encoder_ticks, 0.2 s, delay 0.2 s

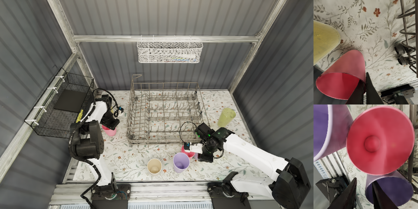R joints 35 70 47 -64 -7 -39, 146 -176 96, -3 14 -99, 96 -26 -7, 34. L joints 7 107 83 -67 1 36, 338 339 92, -2 -2 -100, -50 -86 3, 4. Camera -118 68 884, 63 -1 -77, -2 -100 0
2443,2841,2585,1321,1971,1601,34,2123,3266,2989,1285,2059,2462,4

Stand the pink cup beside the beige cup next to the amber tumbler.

2443,2841,2585,1321,1971,1601,30,2123,3268,2991,1286,2058,2462,0
